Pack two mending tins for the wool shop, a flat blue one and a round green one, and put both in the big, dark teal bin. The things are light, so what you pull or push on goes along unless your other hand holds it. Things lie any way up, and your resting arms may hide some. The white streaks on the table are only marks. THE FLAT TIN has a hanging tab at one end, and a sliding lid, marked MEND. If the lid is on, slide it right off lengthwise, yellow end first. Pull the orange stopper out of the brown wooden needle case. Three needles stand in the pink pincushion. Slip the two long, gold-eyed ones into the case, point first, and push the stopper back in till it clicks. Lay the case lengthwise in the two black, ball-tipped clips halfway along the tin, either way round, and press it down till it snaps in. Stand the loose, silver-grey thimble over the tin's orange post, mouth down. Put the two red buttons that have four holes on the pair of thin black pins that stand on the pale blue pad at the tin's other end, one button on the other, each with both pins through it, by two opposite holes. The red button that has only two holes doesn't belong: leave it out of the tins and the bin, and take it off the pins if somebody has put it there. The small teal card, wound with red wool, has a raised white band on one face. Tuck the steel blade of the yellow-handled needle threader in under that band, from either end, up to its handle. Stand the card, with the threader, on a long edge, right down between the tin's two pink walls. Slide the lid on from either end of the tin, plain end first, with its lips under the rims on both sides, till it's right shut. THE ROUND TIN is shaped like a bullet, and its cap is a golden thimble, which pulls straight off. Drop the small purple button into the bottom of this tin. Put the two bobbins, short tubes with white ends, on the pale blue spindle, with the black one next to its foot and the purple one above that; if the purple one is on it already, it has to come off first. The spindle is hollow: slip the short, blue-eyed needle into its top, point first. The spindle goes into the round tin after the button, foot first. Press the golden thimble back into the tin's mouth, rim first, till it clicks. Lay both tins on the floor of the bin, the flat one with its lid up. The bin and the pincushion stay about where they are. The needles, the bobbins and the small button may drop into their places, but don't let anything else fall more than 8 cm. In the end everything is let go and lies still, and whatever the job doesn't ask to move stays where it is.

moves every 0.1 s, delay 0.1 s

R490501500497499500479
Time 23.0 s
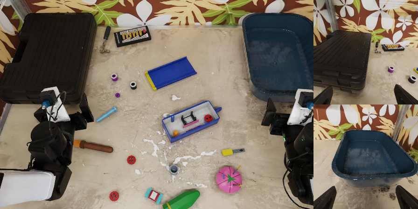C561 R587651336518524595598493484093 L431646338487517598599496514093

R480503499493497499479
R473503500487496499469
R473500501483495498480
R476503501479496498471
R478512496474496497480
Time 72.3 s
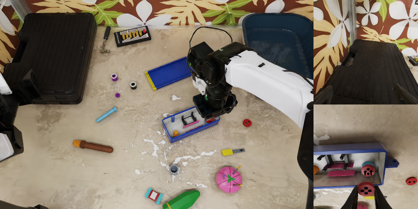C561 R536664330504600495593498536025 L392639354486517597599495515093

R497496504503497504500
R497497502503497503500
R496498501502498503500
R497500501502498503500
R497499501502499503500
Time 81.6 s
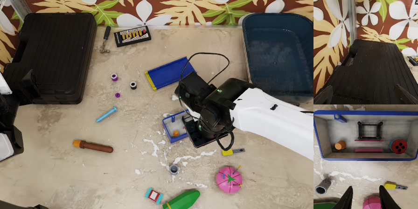C561 R524660309496599511592499540041 L392639354486517597599495515093

R478493485518507509500
R477494477520507509500
R479493483517505508500
R480492487517507509500
R482492490517508510500
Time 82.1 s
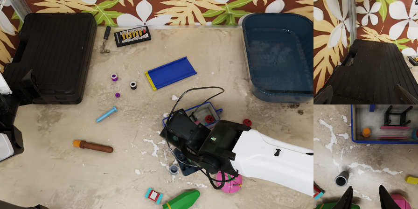C561 R516660299491596526592498538041 L392639354486517597599495515093

R484493487516507509500
R484492487515506509500
R486490494513507509500
R491491500511506508500
R493493501510505507500
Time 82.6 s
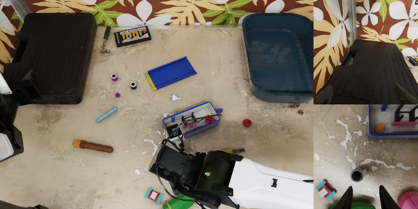C561 R511661291488592537593498536041 L392639354486517597599495515093

R494495502509505506500
R493497500508504505500
R493497500507503505500
R494500500507503505500
R495503500506503504500
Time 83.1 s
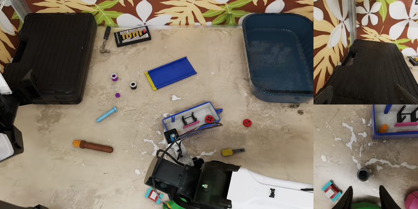C561 R508661289486590542594499534041 L392639354486517597599495515093

R497503501506503503500
R497501503505503503500
R499500504505502502500
R500500504504502502500
R500501504504502501500
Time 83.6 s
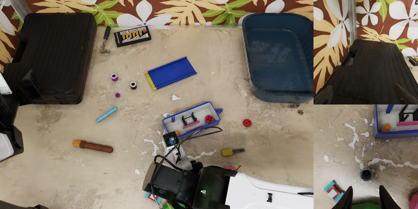C561 R507661289485589543594500533041 L392639354486517597599495515093

R500501504504502502500
R500500503504501501500
R500500502
R499498502
R499498501
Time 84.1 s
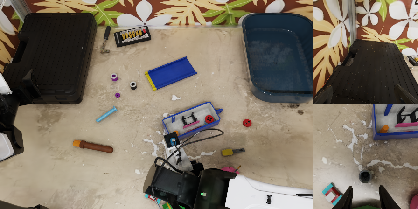C561 R507662290485587546595500532041 L392639354486517597599495515093

hold
hold
hold
R500507504
R499513507500501500500
R498515509
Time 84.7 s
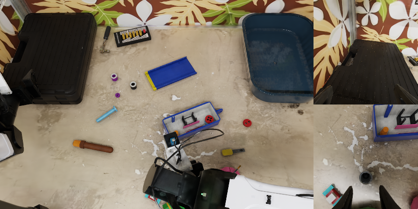C561 R507663290485587547595500531041 L392639354486517597599495515093

R497516508
R498514508
R498512507
R498510505
R498509504
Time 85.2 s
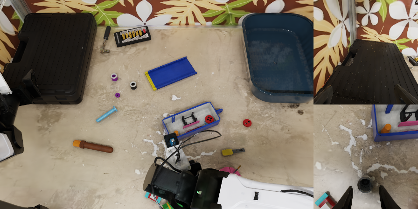C561 R507668292485587548595500530041 L392639354486517597599495515093

R498510504
R499511504
R500512504
R500509503
R500506502
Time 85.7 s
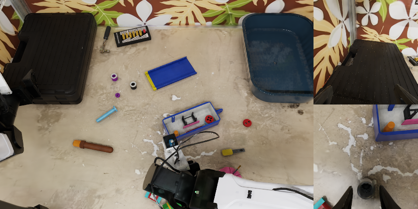C561 R506671292485587548595500530041 L392639354486517597599495515093

R500503502
R500503502
R501503502
R501503501
R500502500499499500478
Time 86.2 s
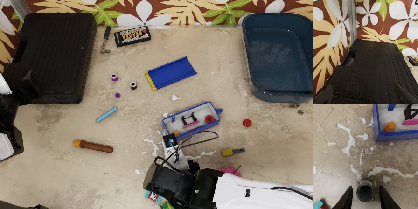C561 R506671293485587548595500530036 L392639354486517597599495515093

R499501499499499500478
R499501499499500500489
R500501499499500500495
R500501499499500500495
R500501499499500500495
R500501499499500500505
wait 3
R500489501499500501500 L514498495500502500485
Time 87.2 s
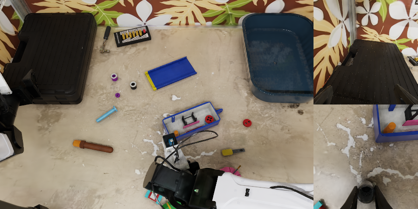C561 R506671293485586548595500531026 L392639354486517597599495515093

R501477502499500502500 L528496490500504500485
R501473504497499507500 L539494485500509501468
R499469506496499512500 L541492483500511501476
R496469508496498516500 L539495482499513501488
R497479505498498512500 L529500488498510501500
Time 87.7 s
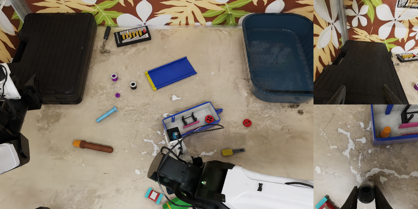C561 R507665295478588543595509529026 L405635348495515599600496506055

R496484502497497512500 L531502488497513501478
R495483503497496513500 L536504486496515502478
R494479505496497517500 L544503481496518502489
R493478506499498515500 L535502486497514502500
R491478504499497516500 L534503486497514502500
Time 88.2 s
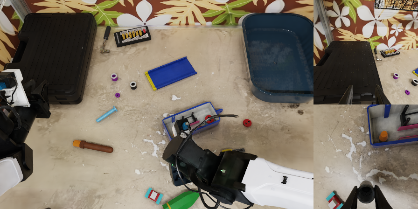C561 R509663297467587536593524528026 L418632342511515598599497490034

R490479504498496516500 L536506485496515502500
R492477505497496518500 L544505481496518502500
R492478506499497515500 L534504485496514502500
R491477505499497516500 L534505485496514502500
R490477504499496517500 L536508483495515502500
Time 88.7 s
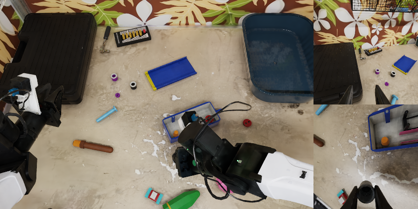C561 R508660299453583529588540527026 L431631336528516595596499472034

R491476505498496518500 L543507479495518502500
R492477505500497515500 L532506484496514501500
R490475504500497516500 L532507484495514501500
R491475504499496518500 L535509483494514502500
R492474506498497519500 L543506479495517502500
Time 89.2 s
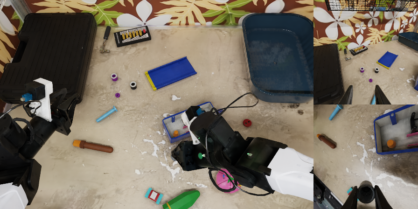C561 R508657300442578523581553524026 L444630330542518589590500457034

R492476506500498516500 L531505483496513502500
R490474504500497517500 L530506484496513502500
R491473504499497518500 L533506483495514502500
R493471506498497520500 L542503480496517502500
R493474505499498517500 L530500485498513502500
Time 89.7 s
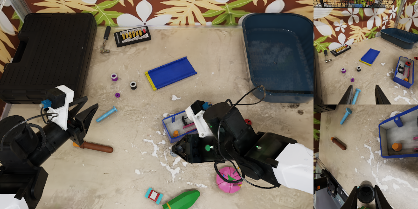C561 R508654303429568518571568520026 L460630322560521577579499438034

R491473503499497517500 L528498486499512502500
R491472503499497518500 L531495486499513503500
R493472505498497520500 L540492482500516503500
R494476504499498516500 L528491488501511502500
R493476503499497516500 L526490490501509502500
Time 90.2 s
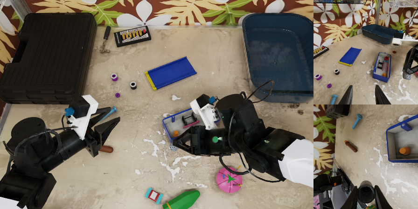C561 R508650305420558515560579516026 L473630315573524564566499425034

R492476503498497517500 L529490489501510502500
R494476505497497518500 L537488486501513502500
R494480504498498515500 L527490492501509502500
R494478503498497516500 L526492493500507502500
R494476503497497518500 L529493493500506502500
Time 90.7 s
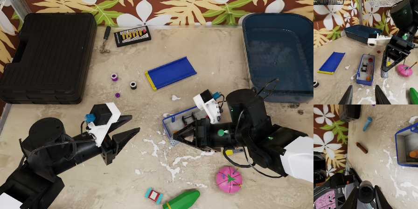C561 R507645307411544510545589511026 L485629308582526551553499415034

R495476505497497518500 L534491490501507501500
R495474506496497521500 L530493500501504500500
R494471506496496523500 L523494510
R495472504498496520500 L515491515502497498500
R496469505498496521500 L509486513503497497500
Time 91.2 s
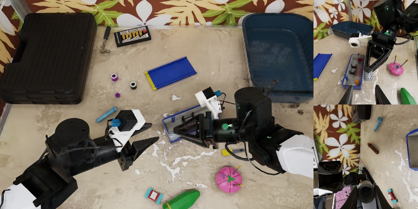C561 R507643310404528507528596501026 L495632305585530544546498411034

R496466504499496521500 L504482510504498497500
R497469504499497520500 L504483508504498497500
R498471503500497516500 L503487506503499498500
R498470502502497514500 L503489506503499498500
R499470502503498512500 L503490505
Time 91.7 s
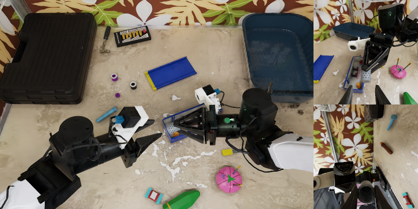C561 R506637312401511504510599494026 L496629307584527546548500412034

R499473503503499510500 L502494503
R499475504503499509500 L501497501
R499479503504499508500
R499482502504499506500
R499483502505500505500
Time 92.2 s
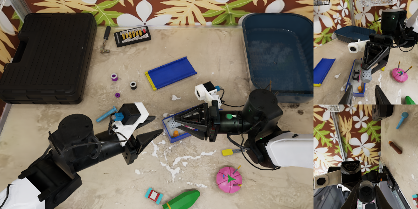C561 R506634313400503502503600491026 L496627308584526547548501413034

R499484502506500504500
R499485502506500504500
R498486502506500503500
R498488502505500503500
R499491501504500502500
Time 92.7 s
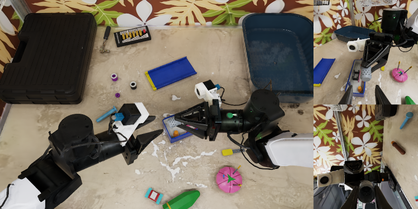C561 R506631313400501502501600495026 L496627308584526547548501412034

R499494500
R500496500
R500497500
R500498500
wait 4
L506505502
L511508505499501500500
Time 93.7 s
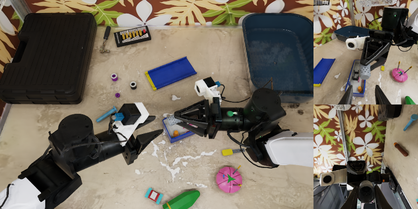C561 R506630314400500502500600497026 L497628308585526547548501412034

L511508505
L510502507
L509496507502499498500
L510495507502499498500
L506495506
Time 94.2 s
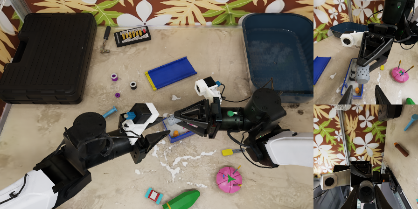C561 R506630314400500502500600497026 L502632309585529545547499412034

L505497505
L505498506
L507499506
L507499506
L505497504
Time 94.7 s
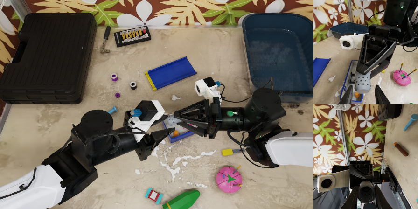C561 R506630314400500502500600497026 L504632311585529545547499412034

L502497503
L500496502
L500497502
L500498501
L500498501
L500499501501500499483
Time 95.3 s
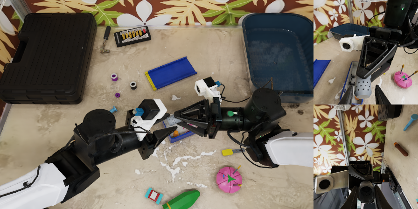C561 R506630314400500502500600497026 L505631311585527546548499412034

L500499501501500499483
L500500500500500500491
L499500500500500500494
L499501500500500500494
L499500499500500500494
L499501500500500500504
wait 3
R500500500500500500514
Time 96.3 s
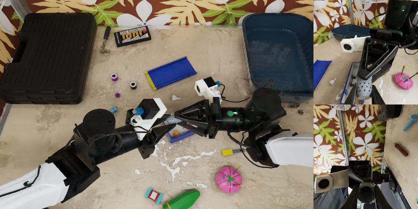C561 R506630314400500502500600497026 L505631312584527546548500412023

R500500500500500500509
hold
L500502498
L500503498
L499503499
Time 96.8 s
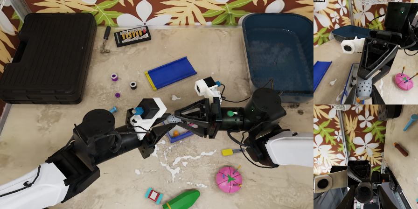C561 R506630314400500502500600497035 L505631312585526547548500412023

L499503499
L499503499
L500503498
R510500501 L499503499
R521501501 L500502499
R532502501501501497500 L492502498498499501500
R538504497502500494500 L485502496496497502500
R538507493504499487500 L489505497490494504500
R538512491504498481500 L496508500485490505500
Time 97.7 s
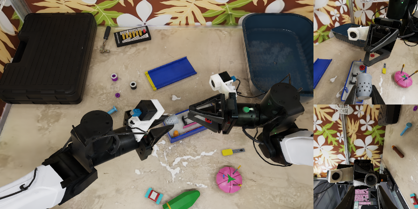C561 R519626316400505507505600506035 L502632310583530547550497414023

R538518491503498476500 L501513505480487507500
R540523491502498474500 L503511508479485508500
R546529488500498471500 L502511511478483508500
R551527483501499469500 L500514511477482509500
R555523480504499467500 L499516510476482510500
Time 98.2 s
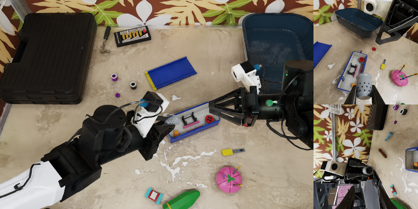C561 R529627319404524510526596513035 L504634312574547549562483423023

R556520477505498466500 L499516509477482510500
R555519475505497466500 L499516508477482510500
R550520474503496468500 L498516506477483510500
R541520475500495474500 L498516506477483510500
R537517479498496479500 L497515505477483511500
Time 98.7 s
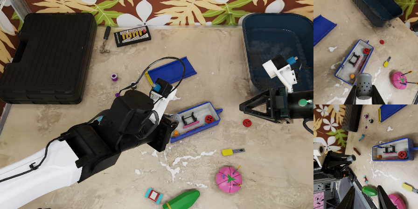C561 R549629317419556518559577524035 L506639315558567545577472443023

R525513483497496487500 L498515503477483511500
R513510486496497493500 L497515502477483511500
R504508488495497497500 L495516502477483511500
R501506491495498498500 L494516502477483512500
R501505492495499499500 L493516502477483512500
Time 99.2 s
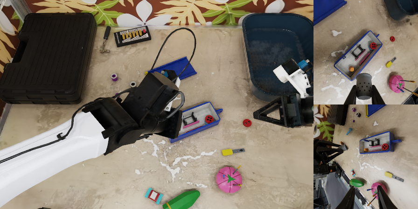C561 R555631314425564517566570527035 L508643318542585532589468469023

R501504493495500499500 L493516501477483512500
R500503495495500500500 L493516499477483512500
R500503497496500500500 L492516498476483512500
R500502499 L492516497475483511500
L492515496475483511500
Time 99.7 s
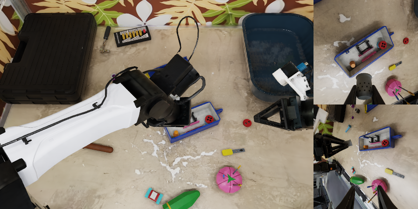C561 R555632312426565514566570525035 L510647320529594518596473491023

L491515495474484512500
L491515493474484512500
L491515492473484512500
L489515490473484513500
L488516488473485513500
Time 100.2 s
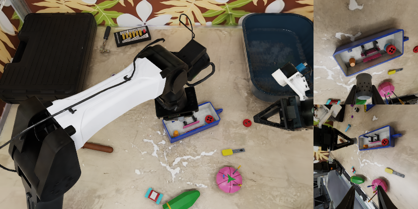C561 R555632312426565513566571524035 L512651324518598498597482515023

L487516486473485513500
L486517484478488511500
L486517484483492509500
L487513485488495508500
L489512488491497506500
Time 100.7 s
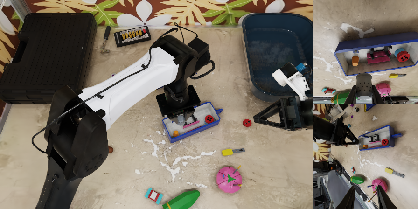C561 R555632312426565513566571524035 L512656323513597482596492529023

L489515490492498506500
L489517491493498506500
L490517492494498506500
L491516494494498506500
L492514494495498505500
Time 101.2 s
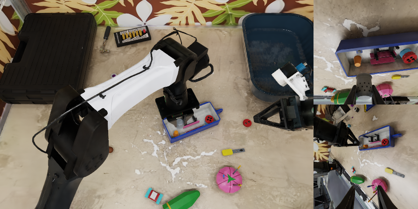C561 R555632312426565513566571524035 L511659322512597480595494530023

L492513494495499505500
L491512494495499505500
L492511494495499505500
L491511494495499505500
L491511494495499505500
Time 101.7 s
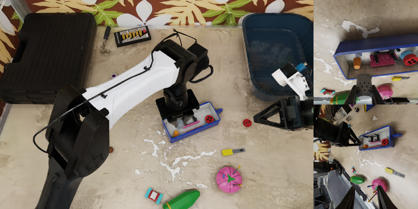C561 R555632312426565513566571524035 L511660322512597480595494530023

L491511493494499505500
L491510493495499505500
L491509493494499505500
L490509493494499505500
L491508494495499505500
